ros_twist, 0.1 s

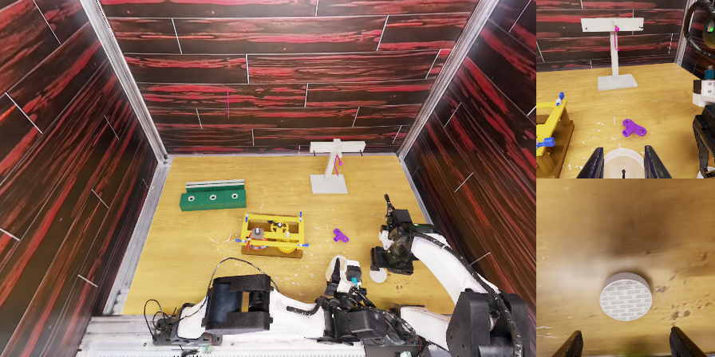R 166 -307 63, 0 0 -100, -13 -99 0, 68. L 148 -154 156, 98 -19 -10, -19 -98 0, 28. Camera -124 62 885, 63 0 -77, 0 -100 -1

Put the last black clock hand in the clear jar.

right_twist: {linear: {x: 0.000, y: 0.000, z: 0.000}, angular: {x: 0.00, y: 0.00, z: 0.00}}
right_gripper: {position: 0.068}
left_twist: {linear: {x: 0.014, y: 0.008, z: 0.062}, angular: {x: 0.04, y: 0.04, z: -0.04}}
left_gripper: {position: 0.028}
